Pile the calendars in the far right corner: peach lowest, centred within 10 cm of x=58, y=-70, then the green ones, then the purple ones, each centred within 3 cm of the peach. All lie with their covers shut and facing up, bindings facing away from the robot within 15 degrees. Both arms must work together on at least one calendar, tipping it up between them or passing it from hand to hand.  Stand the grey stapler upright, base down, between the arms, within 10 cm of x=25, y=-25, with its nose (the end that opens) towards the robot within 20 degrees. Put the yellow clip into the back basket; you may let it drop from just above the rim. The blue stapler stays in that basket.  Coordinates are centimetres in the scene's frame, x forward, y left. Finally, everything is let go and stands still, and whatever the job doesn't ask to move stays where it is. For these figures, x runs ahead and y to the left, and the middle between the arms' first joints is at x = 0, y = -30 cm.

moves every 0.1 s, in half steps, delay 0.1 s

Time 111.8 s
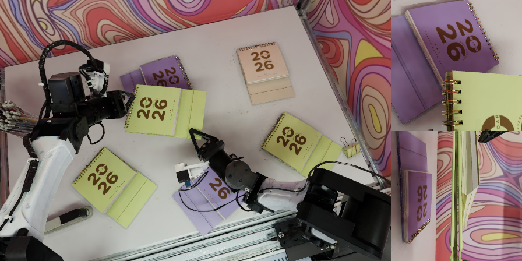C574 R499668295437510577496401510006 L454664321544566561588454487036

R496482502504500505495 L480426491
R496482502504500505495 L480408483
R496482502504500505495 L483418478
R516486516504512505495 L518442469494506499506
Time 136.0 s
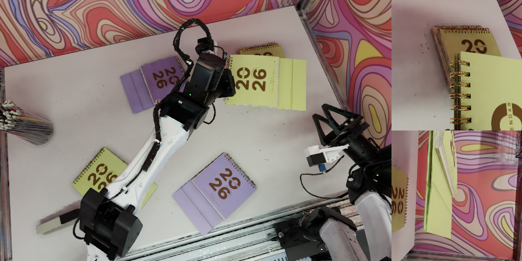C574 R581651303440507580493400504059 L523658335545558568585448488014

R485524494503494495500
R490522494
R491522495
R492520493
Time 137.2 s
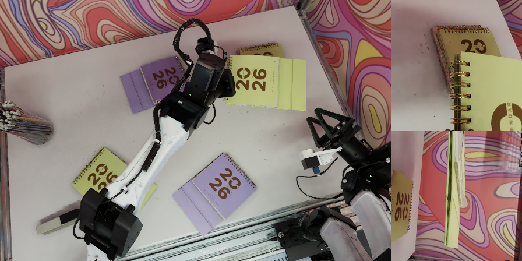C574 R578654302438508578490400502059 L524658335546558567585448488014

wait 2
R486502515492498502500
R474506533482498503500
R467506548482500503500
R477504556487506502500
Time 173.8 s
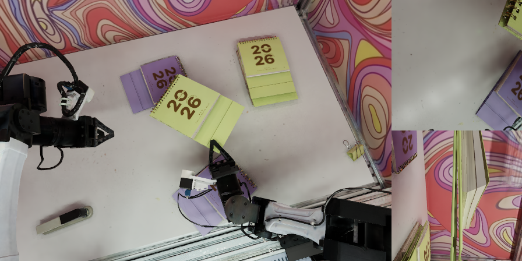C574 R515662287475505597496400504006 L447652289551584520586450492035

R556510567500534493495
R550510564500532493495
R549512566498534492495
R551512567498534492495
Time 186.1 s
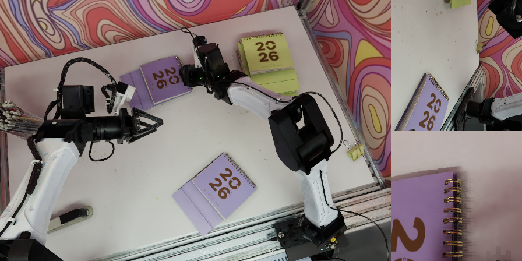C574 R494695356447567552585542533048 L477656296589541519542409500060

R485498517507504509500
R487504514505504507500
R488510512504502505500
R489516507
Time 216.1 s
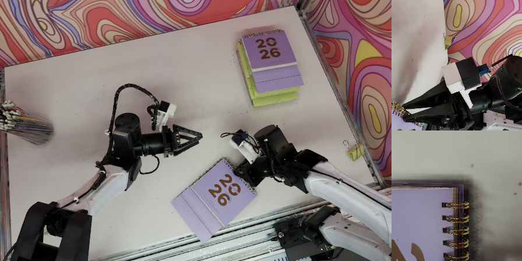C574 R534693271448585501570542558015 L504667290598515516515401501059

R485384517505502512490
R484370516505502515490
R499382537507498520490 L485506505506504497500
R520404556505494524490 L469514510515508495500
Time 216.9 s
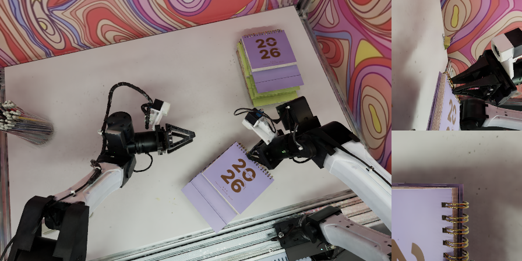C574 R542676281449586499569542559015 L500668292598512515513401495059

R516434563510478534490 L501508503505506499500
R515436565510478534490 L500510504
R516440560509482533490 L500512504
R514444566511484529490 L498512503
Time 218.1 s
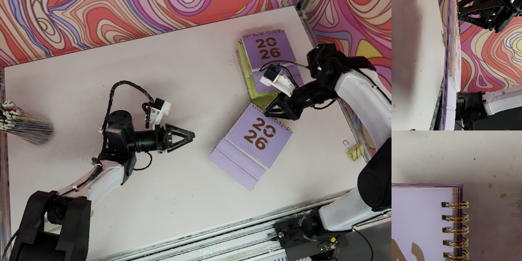C574 R554674311440580493551545573015 L500669292599510512512401491059

R484458551510516518490
R484458555510516518490
R484458551509516517490
R485458549509516517490
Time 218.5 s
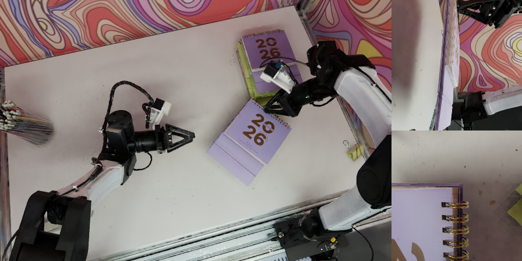C574 R554674315440580496553543573015 L500669292599511512512401492059

R485458545509516517490
R485458545507514516490
R485458545507514516490
R486458540507512516490
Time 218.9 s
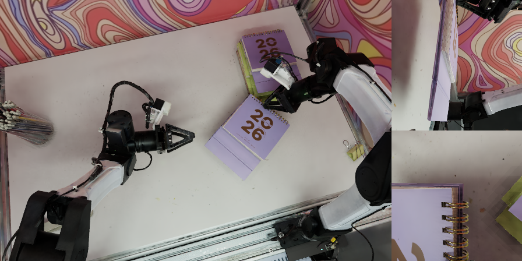C574 R554674318440580499556542571015 L500669292599511512512401492059

R486458531507510516490
R488458525507508516490
R488456525507508516490
R488456525507508516490
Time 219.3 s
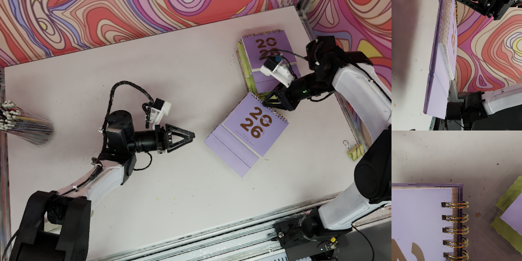C574 R554675319440580500557542571015 L500669292599511512512401492059

R489456523507508516490
R488462521505506515490
R490470513504504514490
R493478505503502511490
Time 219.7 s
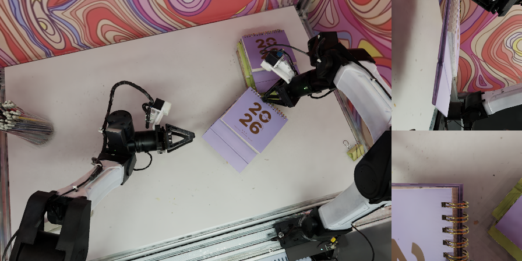C574 R553672322438578503557542571015 L500669292599511512512401492059

R496488500500502507490
R498492499
R502496501
R503496499
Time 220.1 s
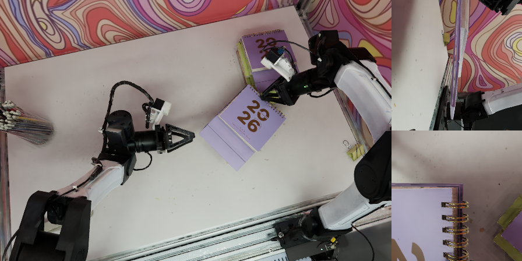C574 R551670322435576504556545570015 L500669292599511512512401492059

R503498499
hold
hold
hold
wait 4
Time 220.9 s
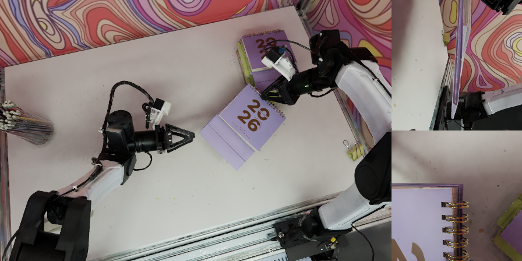C574 R552669323435575505556544570015 L500669292599511512512401492059

R502504497
R501504498
hold
hold
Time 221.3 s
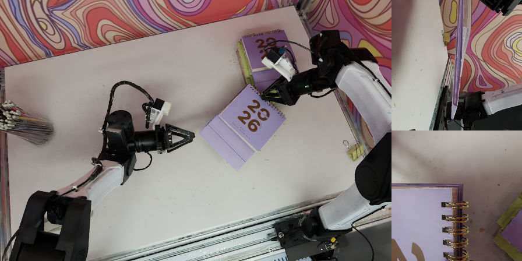C574 R552669322435575505556544570015 L500669292599511512512401492059

hold
L522504506504502500500
L541508513510504499500
L559508514510504499500
L568504510509504501500
L569498505507502500500
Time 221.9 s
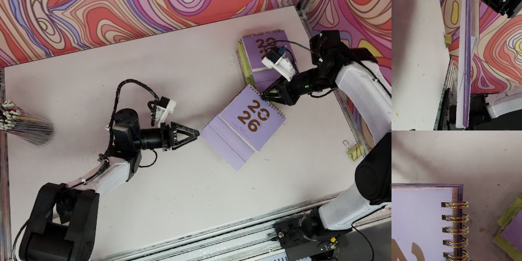C574 R552669322435575505556544570015 L504671294599511511512401491059

L564494510507498500500
L542496508505496499473
L524496507504496500473
L510494506504496500486
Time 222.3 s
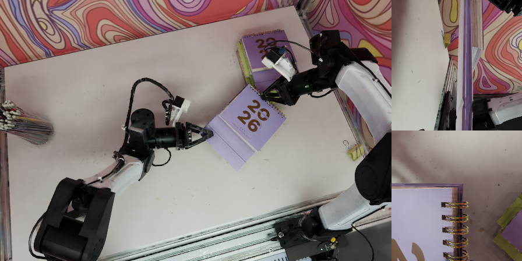C574 R552669322435575505556544570015 L513672294599511509512401489040

L509494505
L507494504
L506494501
L506494501505500499478
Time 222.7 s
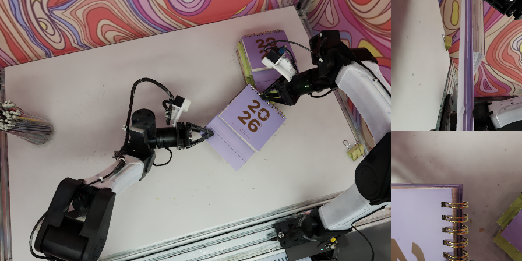C574 R552669322435575505556544570015 L513672295599511511512401489033

L505494499504500498478
L505496499503502499488
hold
hold
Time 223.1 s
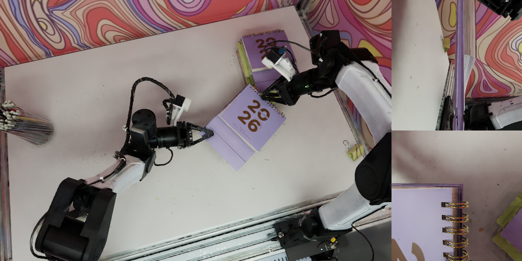C574 R552669322435576505556544570015 L514671295599510511511401487011

hold
R500500500500500500509 L501502498500500500490
L501502498500500500490
L501500498498500499495
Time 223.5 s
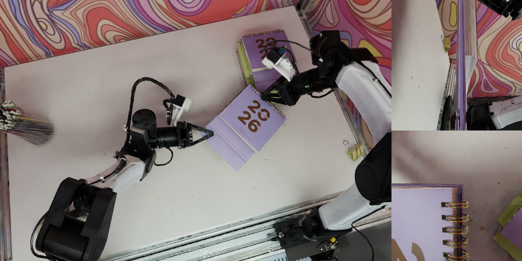C574 R552670322435576504556545570015 L514671295599510511512402487006

L501500498498500499495
L500500500498500499495
R502500504503498499514
R506500506501498498511
R507500509501498498515
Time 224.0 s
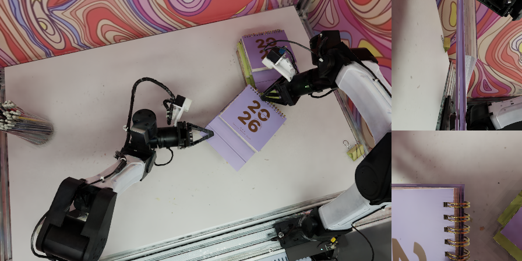C574 R552670322435576504556545569023 L514671295599510511512401488006

R509498512503498499509 L498494499
R517476510503498499506 L498492499
R525456505 L498492499
R529434498 L498492499
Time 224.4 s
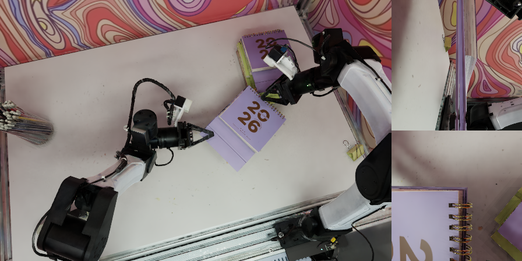C574 R553667323435576505557544570035 L514672295599511511512401490006

R529422489 L498492499
R525432482 L498492499
R543464467494498490512 L478478510506490497495
R561496455493500477512 L457466519506480494495
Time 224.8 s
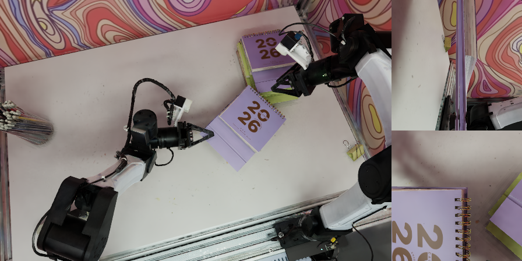C574 R557656324435576507557543570038 L514672295599510511512401489006

R570512453492500470506 L447458522506474494495
R579526452492500463510 L448438541508466491495
R583536449491500460510 L459420557511462485495
R581538453491500460506 L472420556512464484495
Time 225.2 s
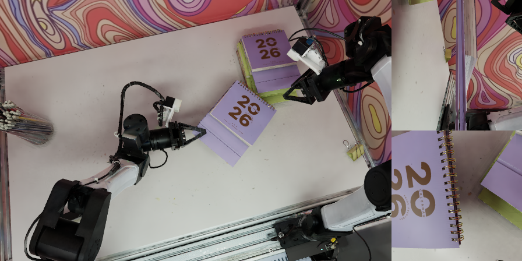C574 R567656318444583506563538568054 L508670298597509522511401491006

R586538453492500458510 L482428562507464483495
R589536455493500457509 L489432570505462484495
R586534456492500458505 L494434573502462485495
R588534457492500458500 L507438583502460485495
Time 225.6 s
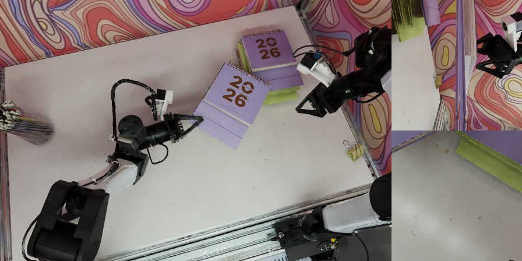C574 R578661312459591504571529564065 L506664306593503537507401491006

R592534459492498458500 L516446588501458487495
R588534461492498458500 L523460583497462489495
R591532460493498457500 L526478587492460490495
R592532461493498457500 L524496593484458491495
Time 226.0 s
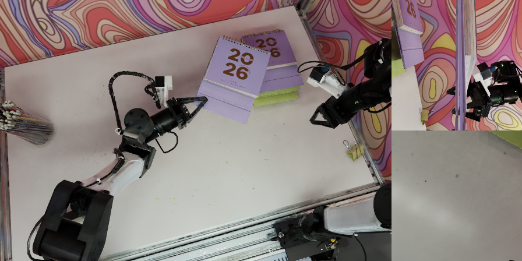C574 R589665305475597501576519562065 L509655316586496551503401488006

R588528464494498459500 L522504589482458492495
R593528464493498457500 L529506589482458492495
R596530463491498455500 L533504586482458492495
R590528465492498458500 L533502582483460493495
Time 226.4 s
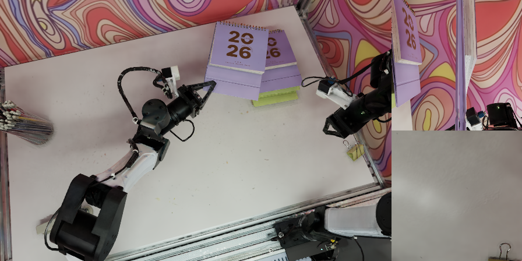C574 R600670299492600498580508560065 L515654328576497565501400494006

R593528464490498457500 L541504573483462493495
R596528463491498455500 L549510566482462494495
R590526465492498458500 L549512559482464494495
R592530466490498457500 L557518545483470497495
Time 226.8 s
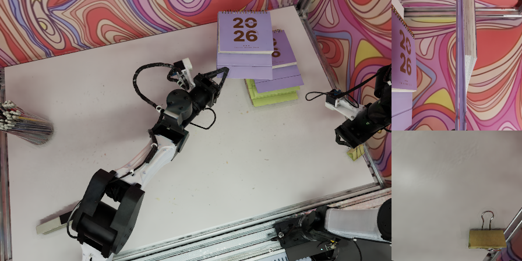C574 R612675293509599493581497558065 L524654337565499576498400500006

R593534469490498457500 L560520535483472497495
R588534473489498459500 L554520530485474498495
R566520483492496470500 L560524521484478500495
R544504496496496479500 L558526516484480500495
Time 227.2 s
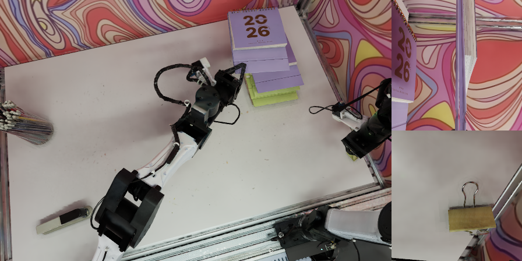C574 R622680288523597489581487557065 L536656341558503581497400506006

R528498500497496485500 L556526512484482500495
R521500496495496488500 L533522510487484499495
R516500493493496491500 L524522507488486500495
R514500492493496491500 L518520508490488501495
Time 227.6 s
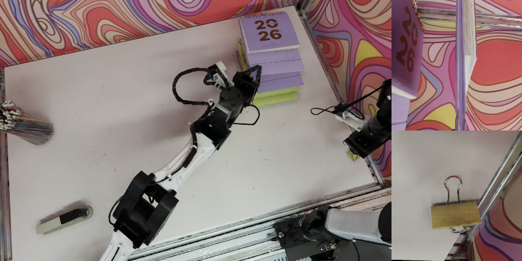C574 R625681288528595490580482558065 L547659340555508583498401511006

R511500493494498494500 L520516509491488499495
R507502495 L518512508493490500495
R505502496 L520510502494492499495
R501504498 L518510501494492499495
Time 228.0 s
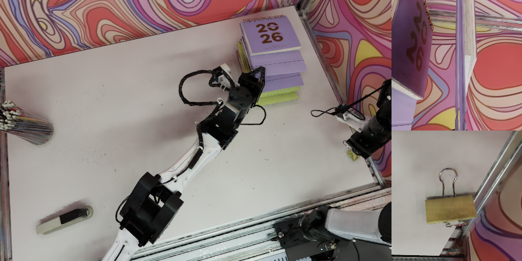C574 R626680288531594489578481559065 L550661341552512584498401515006

L515508502496492500495
R498504499 L511508504496492500495
R498504499 L511508504496492500495
R498504499 L509506505497494498495
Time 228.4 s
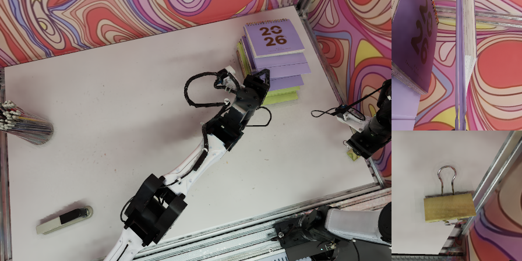C574 R626680288532594489578481559065 L553662340552514584499401517006

L504504505498494499495
L501502505499494497495
L499500506499494497495
L499498506499494497495
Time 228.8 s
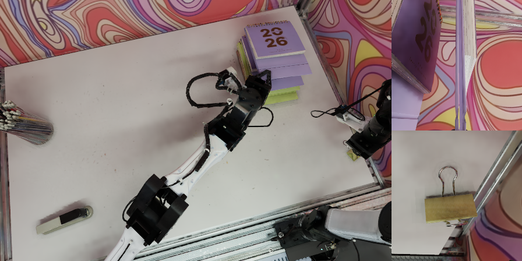C574 R626680288531594488578481559065 L554663340551515584500402518006

L499496506499494497495
L500496504
hold
hold
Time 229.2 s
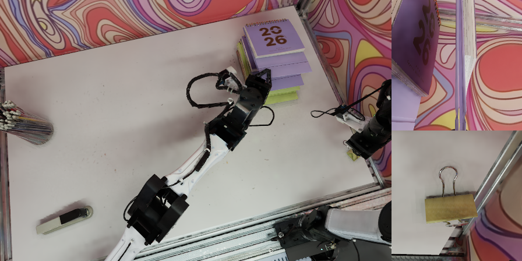C574 R626680288531594488578481559065 L554663341550515586498402518006

hold
hold
hold
hold
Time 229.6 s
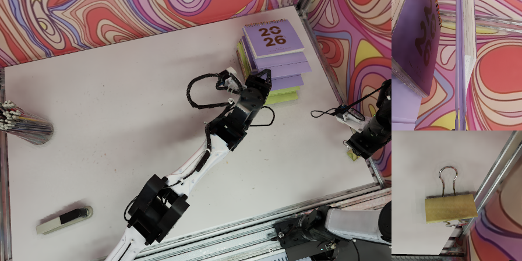C574 R626680288531594488578481559065 L554663341549515586498402519006

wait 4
L496518495504500500495
L493536489506500501495
L493546489506500501495
L493548491
L498520496507500500495
